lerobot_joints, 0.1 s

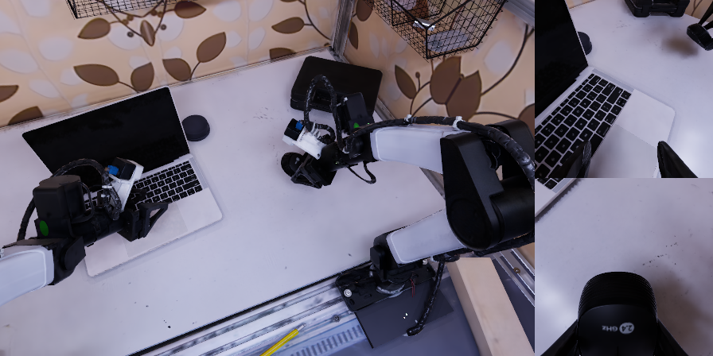R joints -3 76 33 -18 -28 -38, 285 -239 63, 44 45 -77, 68 -74 -4, 58. L joints -20 84 30 15 32 15, 302 98 99, 44 -73 -52, -82 -57 10, 56. Camera -117 3 715, 52 -20 -83, -36 -93 0
{"right_j1.pos": -3.1, "right_j2.pos": 75.9, "right_j3.pos": 32.9, "right_j4.pos": -18.4, "right_j5.pos": -27.8, "right_j6.pos": -37.8, "right_grip.pos": 62, "left_j1.pos": -20.0, "left_j2.pos": 83.7, "left_j3.pos": 30.2, "left_j4.pos": 15.0, "left_j5.pos": 31.8, "left_j6.pos": 15.3, "left_grip.pos": 61}

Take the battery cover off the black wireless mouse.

{"right_j1.pos": -5.6, "right_j2.pos": 79.2, "right_j3.pos": 35.6, "right_j4.pos": -19.8, "right_j5.pos": -37.6, "right_j6.pos": -48.2, "right_grip.pos": 18, "left_j1.pos": -23.7, "left_j2.pos": 89.7, "left_j3.pos": 34.9, "left_j4.pos": 20.4, "left_j5.pos": 37.6, "left_j6.pos": 18.6, "left_grip.pos": 60}
